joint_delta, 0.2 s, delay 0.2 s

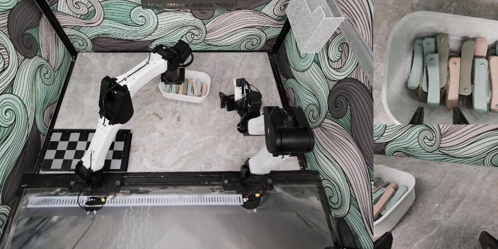R joints 0 90 20 52 -14 -4, 384 -263 105, 92 24 -31, 25 -97 -1, 93. L joints -38 140 134 -67 -12 -34, 445 -5 102, 35 -1 -94, -4 -100 0, 31. Camera -174 -45 847, 47 -2 -88, -1 -100 1

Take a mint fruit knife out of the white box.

L523608628418549511499
